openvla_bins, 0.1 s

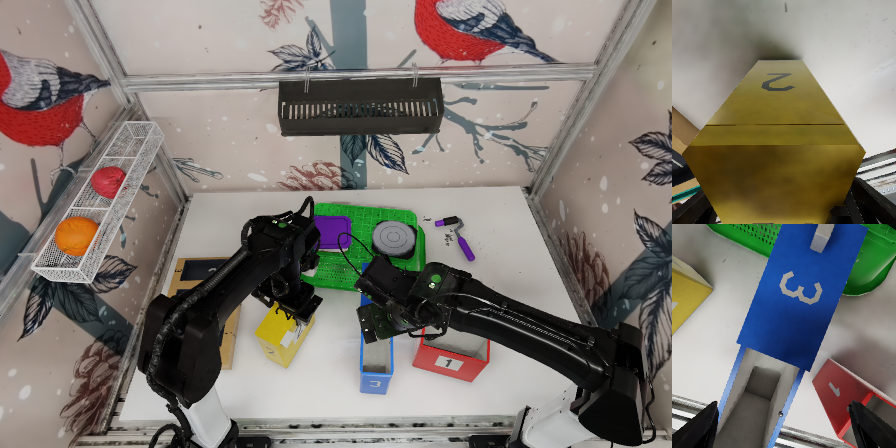R 109 193 753, -9 34 94, 96 -23 18, 90. L -104 195 824, -3 71 70, 88 35 -32, 89. Camera 894, -3 -63 -78

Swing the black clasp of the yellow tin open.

121 146 114 152 111 121 255 128 128 128 127 128 128 243
